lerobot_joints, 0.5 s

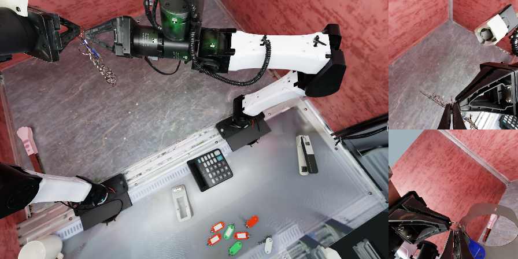R joints 56 62 59 10 -3 56, 207 21 432, 52 85 11, 55 -22 -81, 2. L joints -50 93 142 -89 0 0, 212 47 454, 49 -59 -64, -77 -64 1, 2. Camera -142 -30 714, 27 -12 -95, -47 -88 -2
{"right_j1.pos": 56.4, "right_j2.pos": 62.4, "right_j3.pos": 59.3, "right_j4.pos": 10.1, "right_j5.pos": -2.8, "right_j6.pos": 55.6, "right_grip.pos": 2, "left_j1.pos": -50.1, "left_j2.pos": 92.6, "left_j3.pos": 141.6, "left_j4.pos": -88.5, "left_j5.pos": 0.0, "left_j6.pos": -0.4, "left_grip.pos": 2}

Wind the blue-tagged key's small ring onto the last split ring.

{"right_j1.pos": 56.6, "right_j2.pos": 62.2, "right_j3.pos": 59.7, "right_j4.pos": 10.4, "right_j5.pos": -1.5, "right_j6.pos": 56.0, "right_grip.pos": 0, "left_j1.pos": -50.4, "left_j2.pos": 92.4, "left_j3.pos": 141.5, "left_j4.pos": -89.5, "left_j5.pos": -0.8, "left_j6.pos": -0.4, "left_grip.pos": 0}
